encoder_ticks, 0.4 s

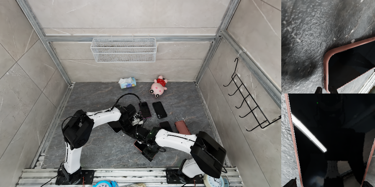R joints 55 84 44 -52 0 4, 124 -131 29, -2 -2 -100, 77 -64 -1, 71. L joints -43 117 81 -51 33 -3, 219 -21 36, -35 -41 -84, -54 -64 54, 12. Camera -117 -57 888, 64 -1 -77, -1 -100 0
2673,3007,2554,1456,2046,2097,71,1557,3380,2966,1462,2418,2011,12

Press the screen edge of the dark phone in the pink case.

2665,3007,2553,1460,2046,2090,71,1557,3380,2966,1462,2418,2011,11
